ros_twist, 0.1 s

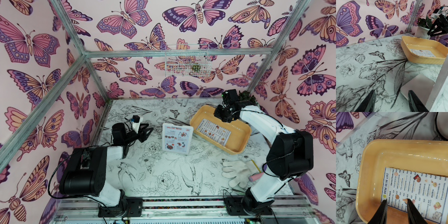R 448 -241 149, 49 3 -87, -43 -86 -27, 28. L 377 182 142, 62 -75 -21, -72 -66 22, 49. Camera -49 69 799, 63 0 -77, -1 -100 -1

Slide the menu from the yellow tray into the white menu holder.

right_twist: {linear: {x: 0.046, y: 0.073, z: -0.078}, angular: {x: 0.23, y: 0.24, z: -0.03}}
right_gripper: {position: 0.028}
left_twist: {linear: {x: -0.030, y: -0.028, z: 0.027}, angular: {x: -0.13, y: -0.04, z: -0.35}}
left_gripper: {position: 0.048}
